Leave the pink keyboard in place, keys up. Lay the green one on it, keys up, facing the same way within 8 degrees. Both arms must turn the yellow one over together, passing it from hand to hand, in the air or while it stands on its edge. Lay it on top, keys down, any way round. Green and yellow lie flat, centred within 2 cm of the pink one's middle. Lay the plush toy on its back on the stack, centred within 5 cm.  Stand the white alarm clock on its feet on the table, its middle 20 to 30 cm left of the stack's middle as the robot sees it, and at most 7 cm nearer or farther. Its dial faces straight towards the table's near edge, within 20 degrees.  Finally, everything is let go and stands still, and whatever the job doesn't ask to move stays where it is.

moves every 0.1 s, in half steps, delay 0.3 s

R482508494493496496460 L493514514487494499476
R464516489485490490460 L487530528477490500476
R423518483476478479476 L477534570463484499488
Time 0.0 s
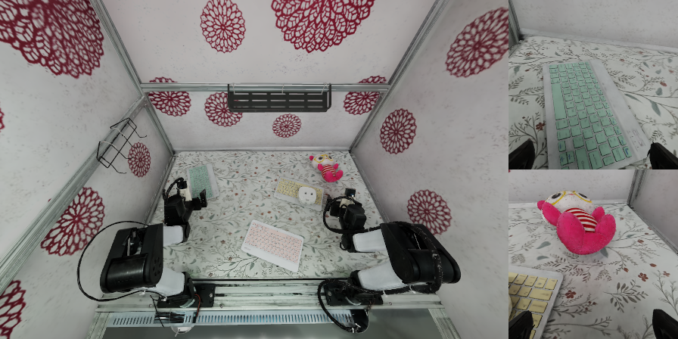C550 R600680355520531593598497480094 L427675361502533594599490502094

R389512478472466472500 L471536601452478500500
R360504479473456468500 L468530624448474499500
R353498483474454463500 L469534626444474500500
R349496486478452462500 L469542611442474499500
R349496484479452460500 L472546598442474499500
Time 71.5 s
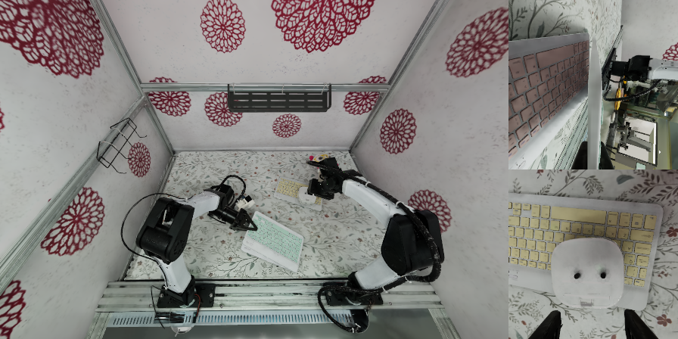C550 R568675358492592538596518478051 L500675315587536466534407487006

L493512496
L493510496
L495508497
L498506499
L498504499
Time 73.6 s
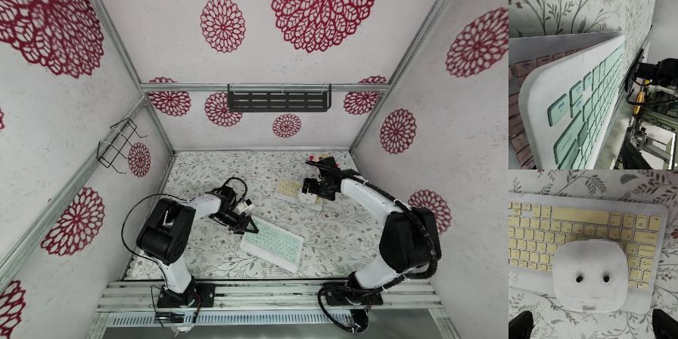C550 R568676359491592537596518478093 L498684314579553468550415483050

R495494505 L470514512510502514500
R497496503 L464504512507502511500
L456500512503502510500
L459476509492498508500
L465452507482496509500
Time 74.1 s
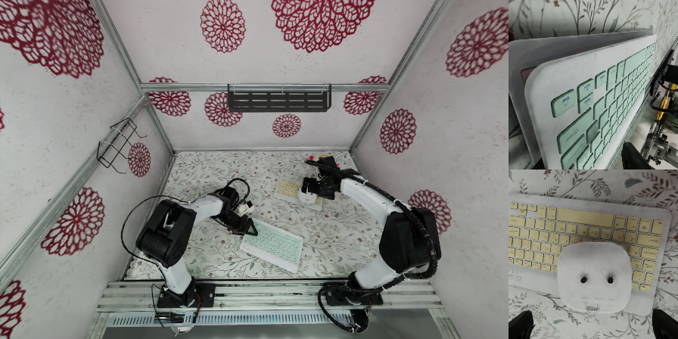C550 R567675360490592538596518481093 L496689314571565471561424477050

L497408519449482509500
L526374526416470512500
L550368534402464511500
L558376530398464512500
L543412516416472512500
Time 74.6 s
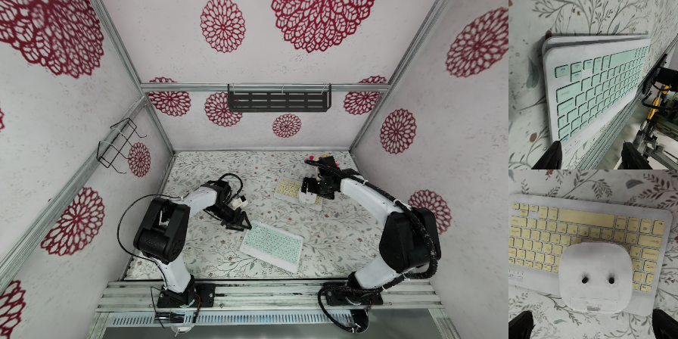C550 R567675360490592539596518481093 L491680320571563468564424489050

L535438507439482510500
L518466491459490509500
L509480487473494507500
L504490484481496507500
L505494488487498505500
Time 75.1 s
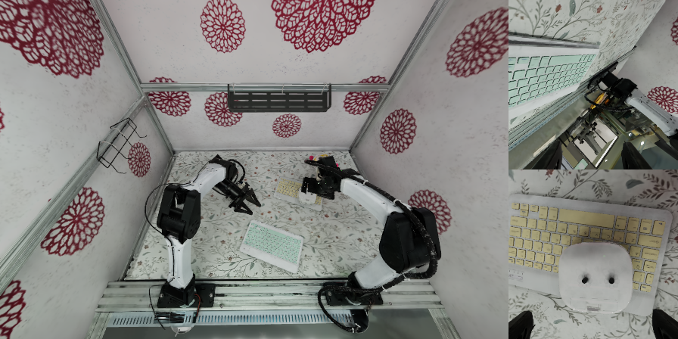C550 R567675360490592539596518481093 L500663331576549458563428531050

L504496491489500507500
L504498491491500506500
L502498493493502504500
L501500496
hold
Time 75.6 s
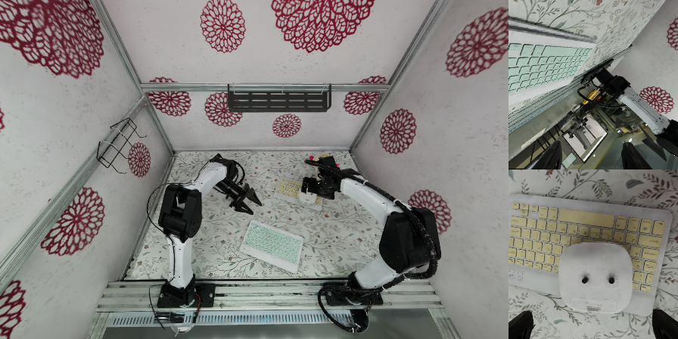C550 R567675360490592539596518481093 L501661330577546456563432538050

hold
hold
hold
hold
R503510510
